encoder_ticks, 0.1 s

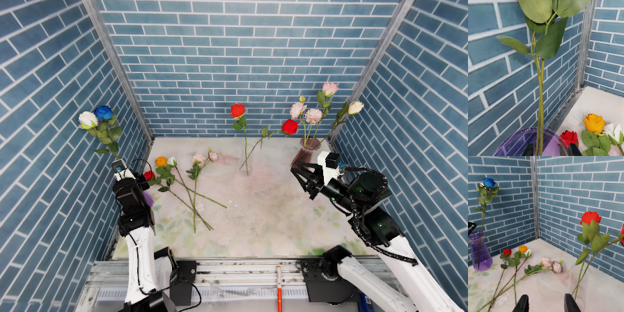R joints 24 36 48 -11 -24 0, 215 -137 398, 67 74 0, 74 -67 0, 28. L joints 25 43 30 4 -8 -1, 280 461 278, 83 54 -16, 54 -84 -1, 26. Camera -145 73 876, 65 -2 -76, -1 -100 1
2322,2463,2593,1924,1773,2049,28,2328,2536,2388,2090,1954,2036,26

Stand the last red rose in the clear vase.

2322,2463,2593,1924,1773,2049,28,2283,2496,2448,1888,1898,1993,26
